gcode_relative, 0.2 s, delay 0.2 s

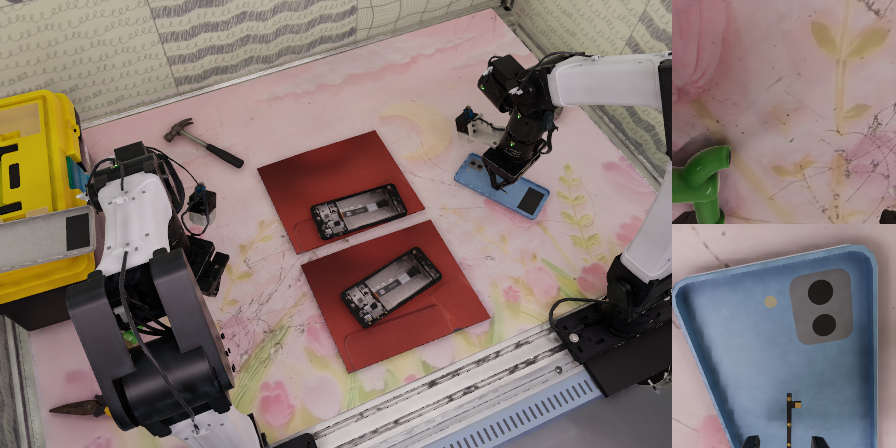R 295 -274 30, 2 -1 -100, 37 -93 1, 25. L 291 300 88, -2 0 -100, -65 -76 1, 89. Camera -122 236 837, 47 -21 -86, -40 -92 0

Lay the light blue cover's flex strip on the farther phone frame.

T1 G91 G1 X-0.5 Y0.2 Z-0.4 A0.2 B0.0 C0.0 S24.4
T2 G91 G1 X0.0 Y0.0 Z0.0 A0.0 B0.0 C0.0 S90.6
